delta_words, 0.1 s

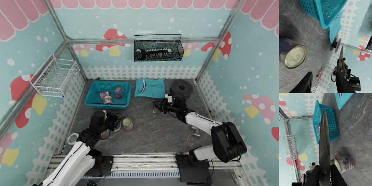R 115 702 455, -82 35 46, 27 94 -23, 16. L -123 698 352, 56 48 68, 17 -87 47, 42. Camera 881, 1 79 62, 100 -1 0

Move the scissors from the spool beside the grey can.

R left 38 up 37 near 20 tipaway 4 ccw 7 tipleft 10 close 16 L right 10 up 14 away 1 tipaway 7 cw 2 tipright 5 open 1
